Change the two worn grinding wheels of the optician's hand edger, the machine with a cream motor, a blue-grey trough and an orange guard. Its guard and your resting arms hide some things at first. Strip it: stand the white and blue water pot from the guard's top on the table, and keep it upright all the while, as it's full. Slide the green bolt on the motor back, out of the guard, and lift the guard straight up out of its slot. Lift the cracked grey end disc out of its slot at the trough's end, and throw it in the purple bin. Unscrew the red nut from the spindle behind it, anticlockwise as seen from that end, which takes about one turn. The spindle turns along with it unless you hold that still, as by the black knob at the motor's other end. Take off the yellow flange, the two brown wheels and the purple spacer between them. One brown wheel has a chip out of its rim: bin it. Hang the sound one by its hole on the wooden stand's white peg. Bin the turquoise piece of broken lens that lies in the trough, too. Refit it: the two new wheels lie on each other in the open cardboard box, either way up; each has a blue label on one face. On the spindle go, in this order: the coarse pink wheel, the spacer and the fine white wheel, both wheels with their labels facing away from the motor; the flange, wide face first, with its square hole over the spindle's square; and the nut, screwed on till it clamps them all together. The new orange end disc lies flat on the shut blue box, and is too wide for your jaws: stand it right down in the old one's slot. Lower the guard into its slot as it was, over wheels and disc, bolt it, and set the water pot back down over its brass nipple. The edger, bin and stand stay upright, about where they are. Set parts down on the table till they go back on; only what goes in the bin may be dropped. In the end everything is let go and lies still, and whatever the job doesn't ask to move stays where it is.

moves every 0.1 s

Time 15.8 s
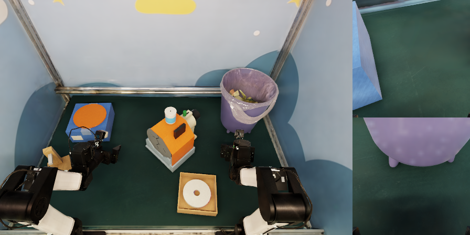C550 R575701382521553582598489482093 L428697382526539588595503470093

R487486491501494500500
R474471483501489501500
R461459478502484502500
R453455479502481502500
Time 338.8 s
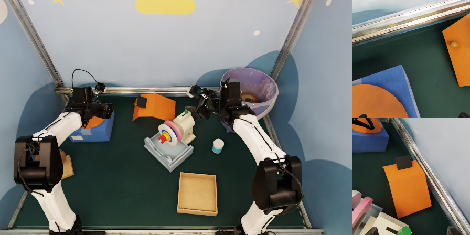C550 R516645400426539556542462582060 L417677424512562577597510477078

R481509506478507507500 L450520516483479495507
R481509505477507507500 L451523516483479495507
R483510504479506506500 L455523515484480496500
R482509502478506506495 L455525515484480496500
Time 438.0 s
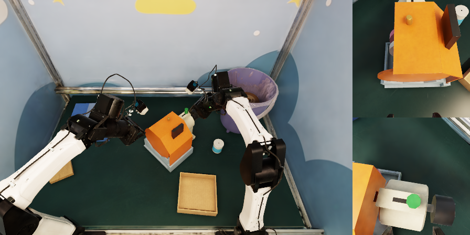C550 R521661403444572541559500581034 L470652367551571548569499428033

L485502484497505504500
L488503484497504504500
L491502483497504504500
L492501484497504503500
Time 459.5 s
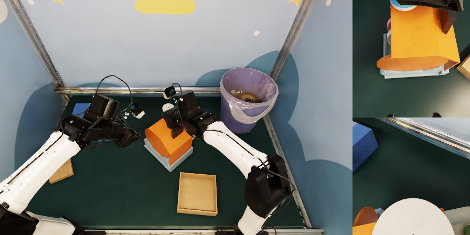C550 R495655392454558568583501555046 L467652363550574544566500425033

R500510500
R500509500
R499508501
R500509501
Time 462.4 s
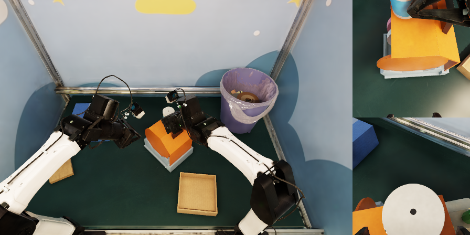C550 R497655388454557568583500555076 L467652363550574544566500425033

R525466465
R527473464497501498500
R528477463495501497500
R529476463495500497500
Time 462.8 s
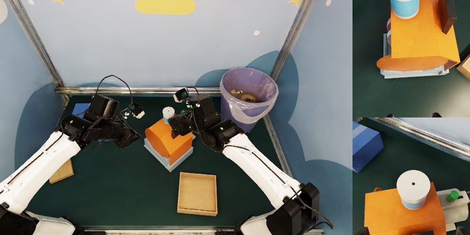C550 R504642377453554570583500556076 L467652363550574544566500425033

R521483474496500498500
R512489485497500499500
R506499495497500499500
R503504499496500499500
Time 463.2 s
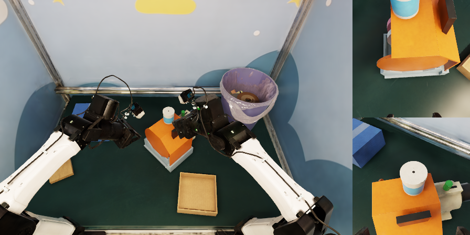C550 R509637370453556569583500556076 L467652363550574544566500425033

R502502500
R502501501
R501499502
R500500502
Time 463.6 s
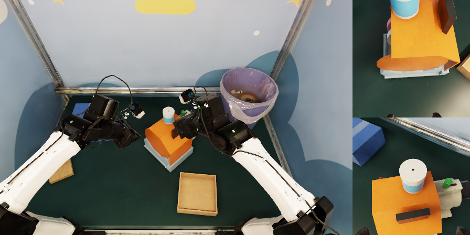C550 R509637370454557568583501556076 L467652363550574544566500425033

R499502502
R499503501
hold
hold
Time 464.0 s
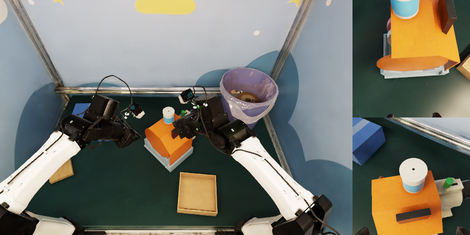C550 R509638370454558567583501556076 L467652363550574544566500425033

hold
hold
hold
hold
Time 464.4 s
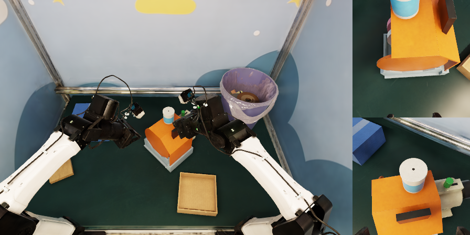C550 R509638370454558567583501556076 L467652363550574544566500425033

hold
hold
hold
hold
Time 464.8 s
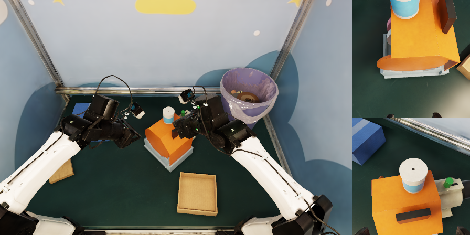C550 R509638370454558567583501556076 L467652363550574544566500425033

hold
hold
hold
hold
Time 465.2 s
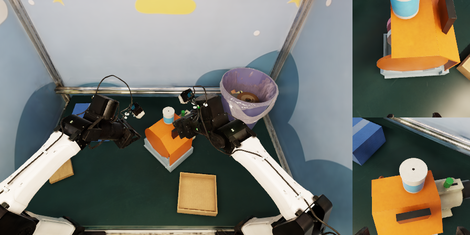C550 R509638370454558567583501556076 L467652363550574544566500425033

done
